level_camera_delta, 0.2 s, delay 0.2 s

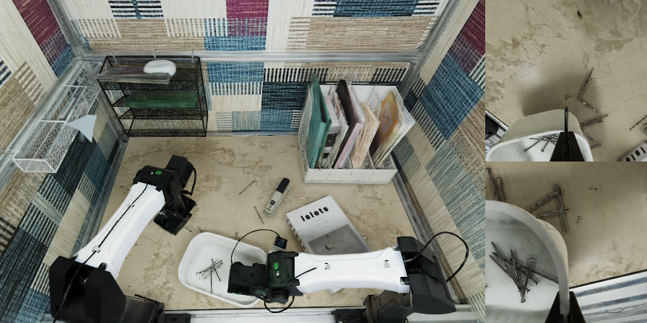R 61 787 203, -4 96 28, 94 13 -32, 5. L -175 728 346, 2 100 6, 54 -6 84, 2. Camera 886, 0 78 62, 100 0 0

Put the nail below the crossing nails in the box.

R500500500500500500495 L581519413507555495498
